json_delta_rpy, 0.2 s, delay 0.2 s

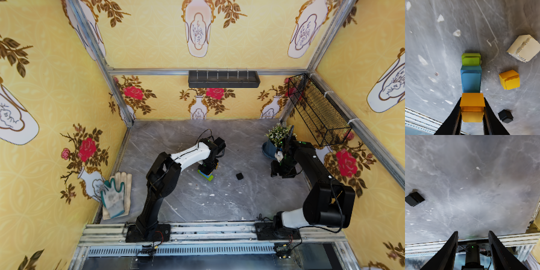R 230 -340 117, -1 0 -100, -15 -99 0, 53. L 286 15 63, 1 -3 -100, 77 -64 3, 31. Camera -133 58 885, 64 -1 -77, -2 -100 0

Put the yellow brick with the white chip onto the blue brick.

{"right": {"grip": 0.59}, "left": {"position": {"x": 0.2, "y": 0.2, "z": -1.5}, "grip": 0.00}}
